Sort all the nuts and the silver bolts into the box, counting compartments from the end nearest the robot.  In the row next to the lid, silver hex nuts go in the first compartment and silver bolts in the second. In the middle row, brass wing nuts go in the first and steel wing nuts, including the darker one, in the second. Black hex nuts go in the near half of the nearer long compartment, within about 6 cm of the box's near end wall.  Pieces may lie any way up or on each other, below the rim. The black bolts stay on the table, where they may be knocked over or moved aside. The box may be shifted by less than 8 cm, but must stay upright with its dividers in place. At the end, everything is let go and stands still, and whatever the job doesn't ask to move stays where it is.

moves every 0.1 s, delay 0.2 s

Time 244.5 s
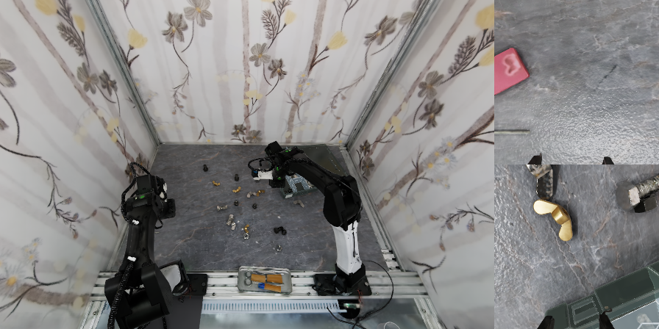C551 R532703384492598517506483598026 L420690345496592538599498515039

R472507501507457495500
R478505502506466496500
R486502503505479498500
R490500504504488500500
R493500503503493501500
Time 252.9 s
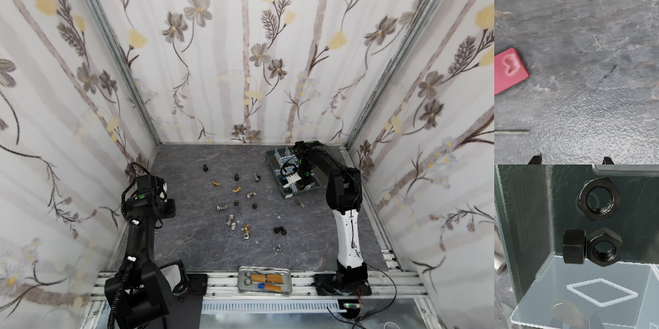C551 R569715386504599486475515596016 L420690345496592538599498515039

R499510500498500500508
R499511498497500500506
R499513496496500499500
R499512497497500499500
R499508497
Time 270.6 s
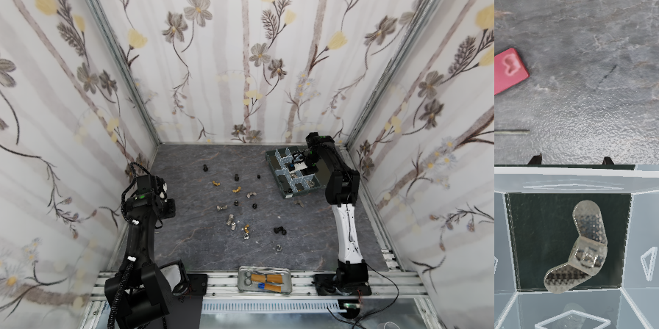C551 R576719411483599503475493597029 L420690345496592538599498515040

R501506502
R501506501
R501506501
R501506501
R501505501
R501503501
R501501501
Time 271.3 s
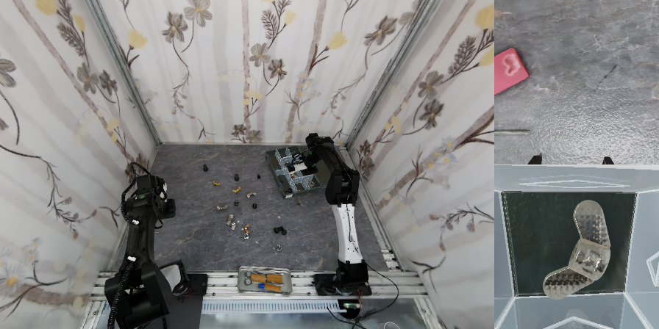C551 R576720411483599503475493597029 L420690345496592538599498515040

hold
hold
hold
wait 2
R501500500499500500471
R501500500499500500471
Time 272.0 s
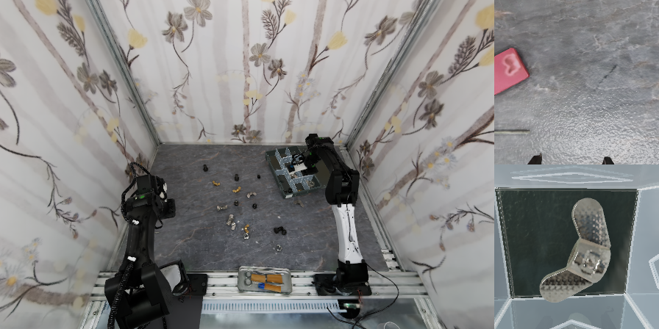C551 R576721411484599503475493596029 L420690345496592538599498515040

R501500501500500500486
R500500499499500500486
R500499499499500500486
hold
hold
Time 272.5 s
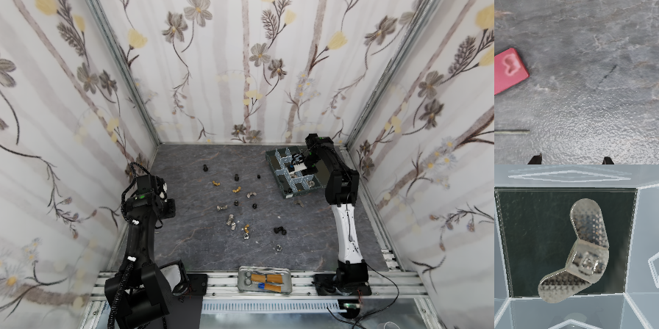C551 R576721411484599503475493597015 L420690345496592538599498515040

hold
hold
hold
hold
hold
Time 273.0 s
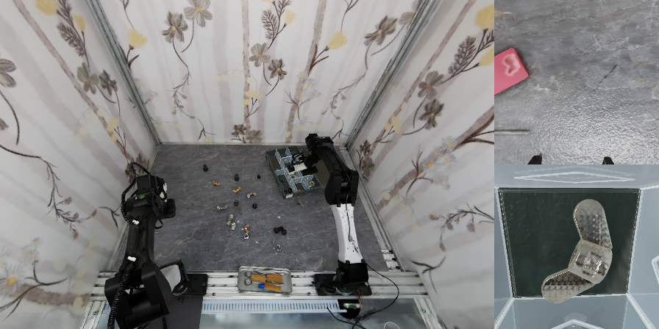C551 R576721411484599502475494597015 L420690345496592538599498515040

R499490501503500501490
R499482502505500501490
R498476505510500503490
R497470508515501506490
R495467511518501507490
R493464518522501509490
R493466520519500508490
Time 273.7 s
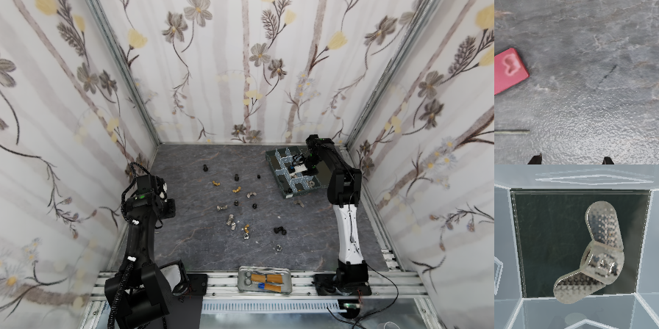C551 R576720409483599505475491596015 L420690345496592538599498515040

R494471518515500507490
R496475516512500505490
R497477511509500504490
R498478508508500504490
R498477507507500504490
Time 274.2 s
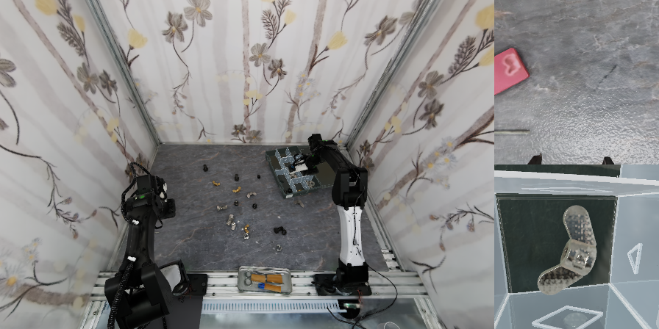C551 R575717412480597515476480595015 L420690345496592538599498515040

R498479506507501503490
R499483505505500502490
R499492503503500501490
hold
R500504500
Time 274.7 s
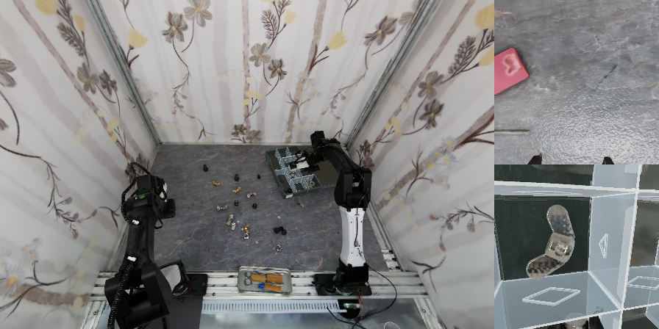C551 R574711414477595522476473593015 L420690345496592538599498515040

R500504499
R500504499
R500504499
R500504499
R500504499
R500504499
R500504499
R500504499
R501503500
R501503500
R500503500
R500503500
R501503500
R501503500
R500503500
R500503500
R500502500
R501502500
R500502500
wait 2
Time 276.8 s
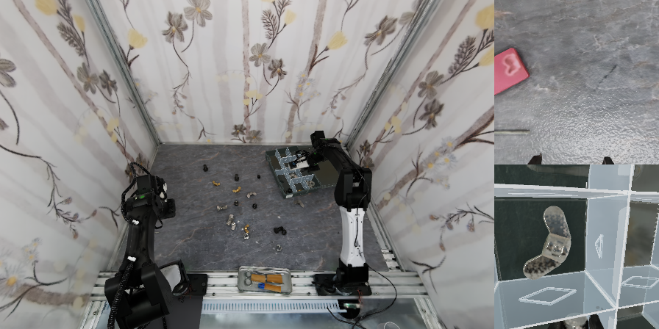C551 R574711414477595522476473593015 L420690345496592538599498515040

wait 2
R500506501499500500490
R500513502498500500490
R499519503497500500490
R499521504497500500490
R499512503
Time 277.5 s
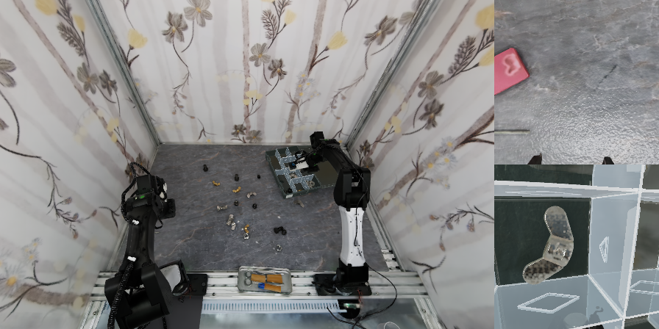C551 R574714414477595520476474594015 L420690345496592538599498515040

R499503503
R499496503501500500514
R499495503501500500508
R499496502501500500506
hold
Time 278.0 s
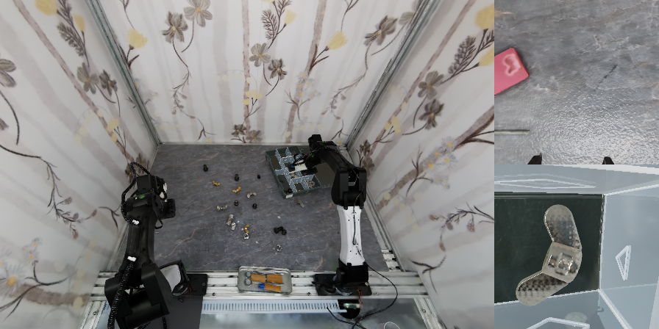C551 R574719415477596518477477594020 L420690345496592538599498515040

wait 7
R500487499502500501500
R500473499505500501500
R500454499509500501500
R499435499513500501500
R491429501513506503504
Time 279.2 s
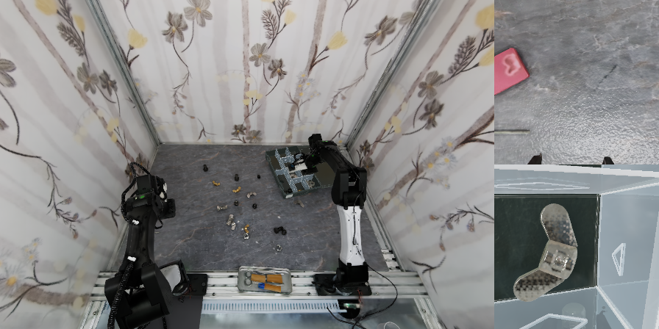C551 R574718414477596518477477594023 L420690345496592538599498515040

R482436499510513504500
R466461494501527507500
R450483488493537509500
R439494485490546512500
R439494485490552513500
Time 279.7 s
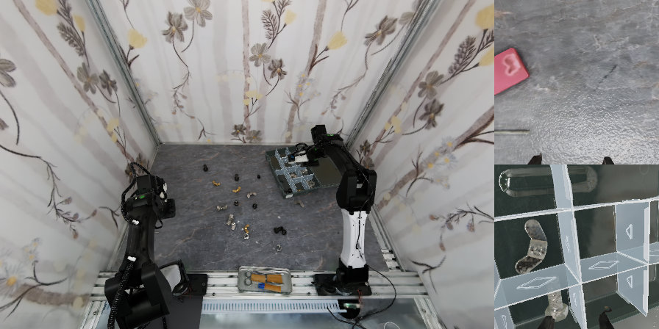C551 R569700414478593529492468595026 L420690345496592538599498515040

R444494487491557514500
R447491491493560515500
R447494493495561515500
R445497495496561516500
R446504498497558516500
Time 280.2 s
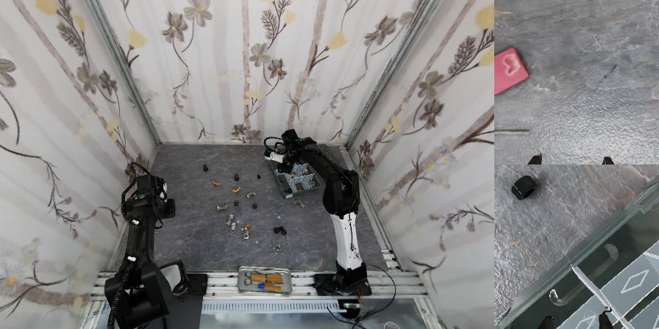C551 R541702406483595527556487582026 L420690345496592538599498515040

R450513500497555515500
R464517502498545512500
R474515505499536509500
R487505508502524507500
R493497511504515505500
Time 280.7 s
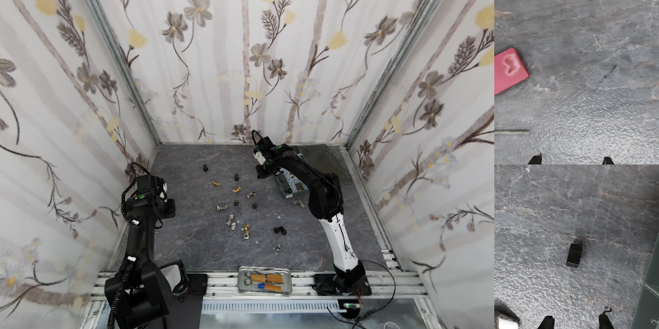C551 R522708401487595528593501538026 L420690345496592538599498515040

R497493511505508503500
R498493510505505502500
R498493510505503501500
R498493509505502501500
R498494508504501501500
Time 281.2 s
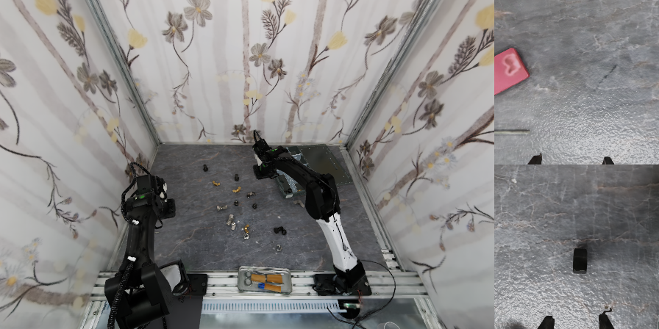C551 R521709402489595530597504526026 L420690345496592538599498515040

R498495506503500501500
R498495504
R499496502
R499498501
hold
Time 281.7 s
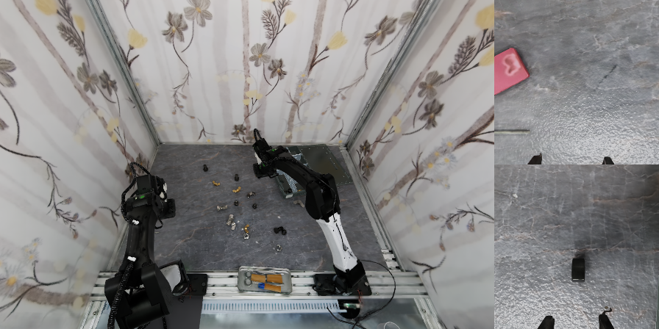C551 R521708404488594533597503525026 L420690345496592538599498515040

hold
R500506503499501500500
R499511506499503500500
R499518509498505501500
R499526508496506500500
R499531508496505500500
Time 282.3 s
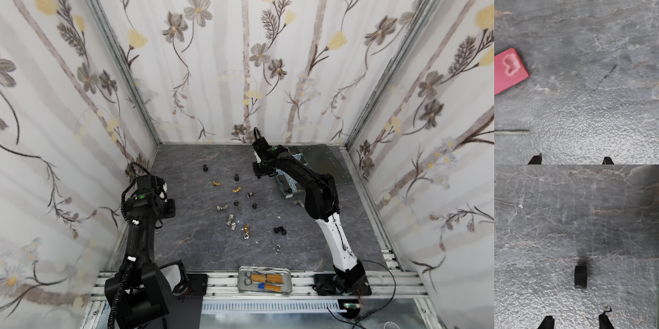C551 R519708406487593535597504524026 L420690345496592538599498515040

R500533508496505500500
R501530506496504499500
R501526508497503500500
R502517506
R504511502
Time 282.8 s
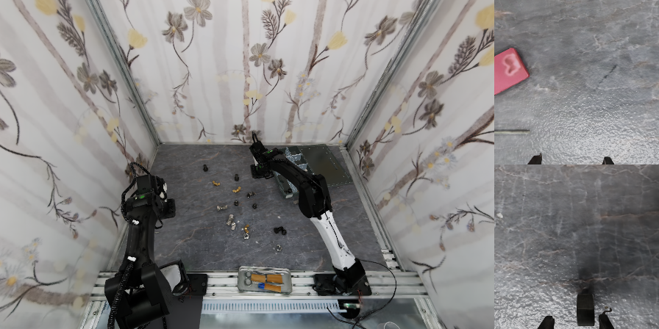C551 R518718409489594532598505520026 L420690345496592538599498515040

R504507501
R503505501
R503505500
R503506500
R504507499
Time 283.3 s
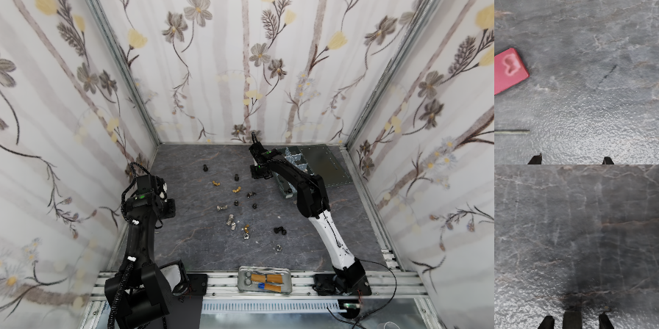C551 R518719410489594532598505519026 L420690345496592538599498515040

R503506498
R501504498
R500502497
R500502497
R500502497
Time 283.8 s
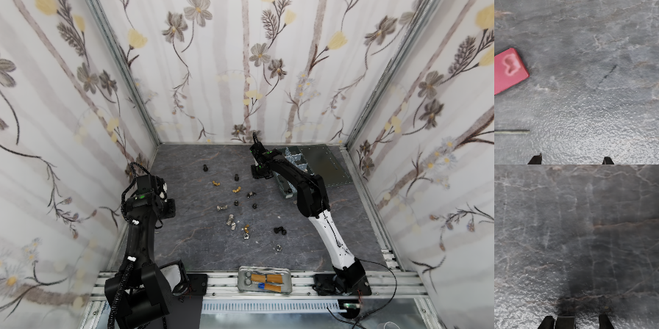C551 R519721410490594532598505518026 L420690345496592538599498515040

R500502498
R500502498
R500502498
R500502498
R500502498
R500502498
R500502498
R500502498
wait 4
R500499501501500500474
R500498501501500500474
R500498501501500500489
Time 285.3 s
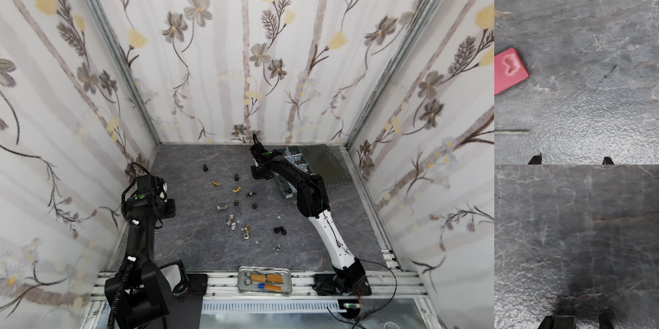C551 R519721409490595531598505518019 L420690345496592538599498515040

R500498501501500500489
R500498501501500500489
hold
hold
hold
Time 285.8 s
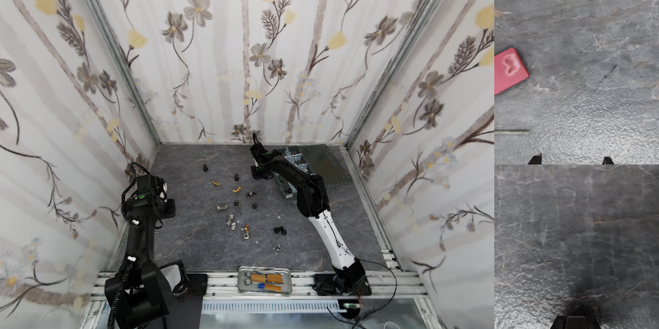C551 R519721410490595531598505518012 L420690345496592538599498515040

hold
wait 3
R500486500501500501490
R499473499503500502490
R500453499506500504490
R500434499509500506490
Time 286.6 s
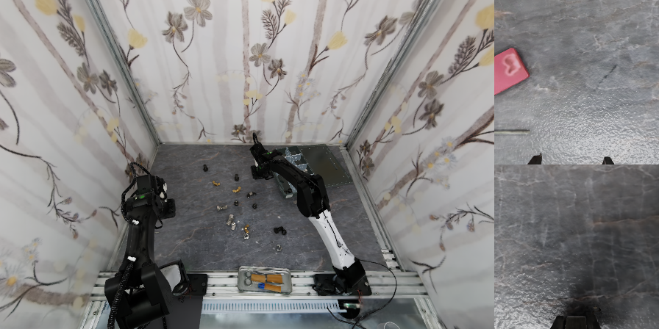C551 R519721410490594531598505518012 L420690345496592538599498515040

R506424497509498506490
R511424494508497506490
R530445479501494503490
R548467468493492500490
R561485461488491499490
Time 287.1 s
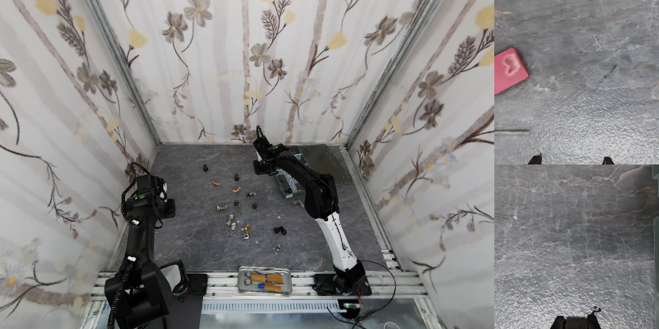C551 R522703405486593535598507520012 L420690345496592538599498515040

R563490460487491500490
R556493459487491502490
R547493461488491504490
R531491472492492505490
R521491479495493505490
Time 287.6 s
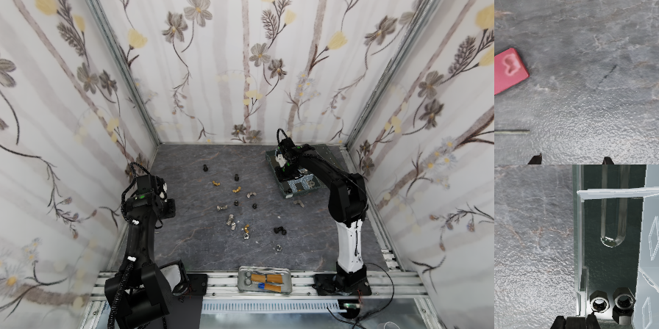C551 R547703389487598516597509522012 L420690345496592538599498515040

R508490489498494504490
R501489494500495504490
R497488498501497503490
R498487499501498503490
R498487500502498503490
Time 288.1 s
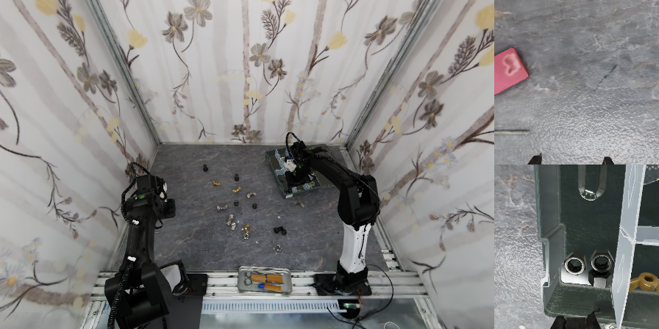C551 R554704382484598508596514526012 L420690345496592538599498515040

R498487500502498503490
R499488501502499502490
R500492501
R500496501
R500498502
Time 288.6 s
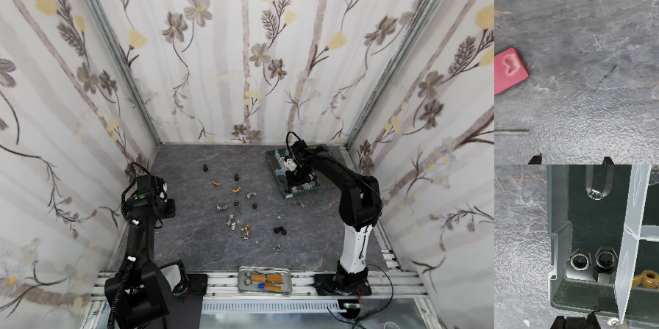C551 R554702381482598508595515528012 L420690345496592538599498515040

R499498503
R499498503
R499498503
hold
hold
hold
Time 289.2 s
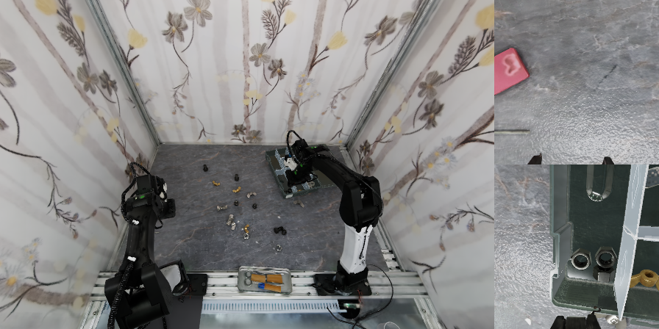C551 R554701381481598509595516528012 L420690345496592538599498515040

hold
R501513501497500499490
R501524503494500498490
R501537502491500497490
R502549501488500496490
R502549497487500496490
R502541497490500497490
R501526498493500498490
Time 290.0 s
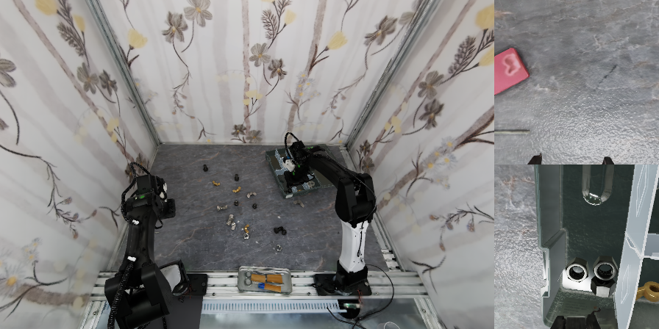C551 R554708383483599503595515527012 L420690345496592538599498515040

R501516498496500499490
R501513498497499499514
R501514497496499499508
R501514497496500499506
R501514497496500499500
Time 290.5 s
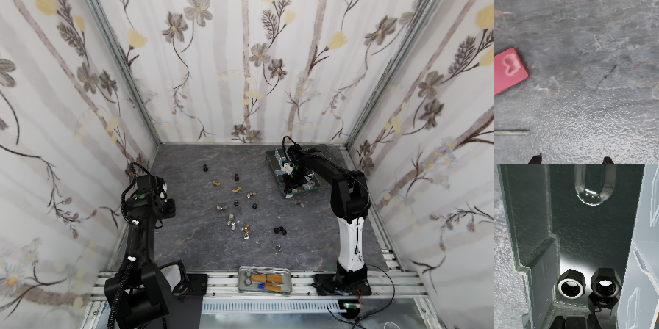C551 R554713383484599499595515526017 L420690345496592538599498515040

R502513496496500499500
R501509497
R501504498
R501501498
hold
